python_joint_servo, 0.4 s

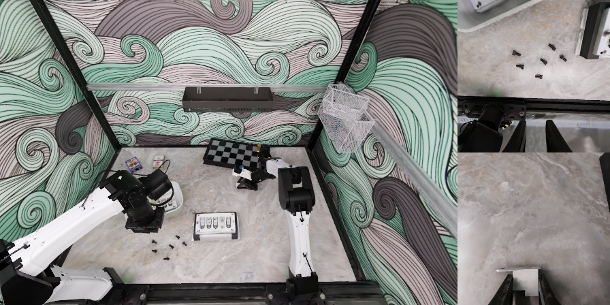R joints 7 136 97 -39 -46 -74, 460 -127 18, 6 73 -68, 100 -8 0, 25. L joints -39 76 76 -90 0 -42, 156 177 200, 0 1 -100, 4 -100 -1, 20. Camera -123 -65 854, 69 -1 -72, 0 -100 1
right.servo_j([0.118, 2.380, 1.696, -0.688, -0.799, -1.285])
right.gripper.move(0.025)
left.servo_j([-0.677, 1.333, 1.319, -1.568, -0.006, -0.729])
left.gripper.move(0.020)

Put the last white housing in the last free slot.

right.servo_j([0.216, 2.359, 1.895, -1.001, -0.427, -1.435])
right.gripper.move(0.000)
